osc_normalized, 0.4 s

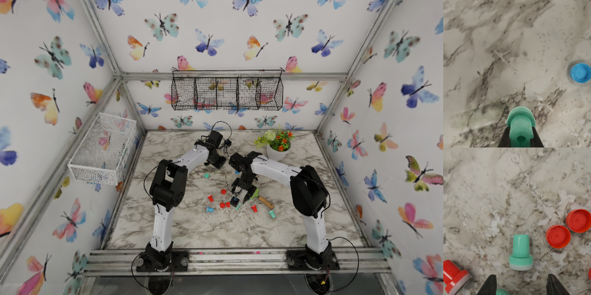R 242 -22 58, -29 17 -94, 52 85 -1, 42. L 441 71 74, 32 -29 -90, -68 -73 -1, 16. Camera -128 75 887, 64 -1 -77, -1 -100 1

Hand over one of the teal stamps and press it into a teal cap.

[0.029, 0.035, -0.128, 0.042, -0.037, -0.013, 0.10, 0.033, -0.013, -0.101, -0.021, -0.044, -0.005, 1.00]
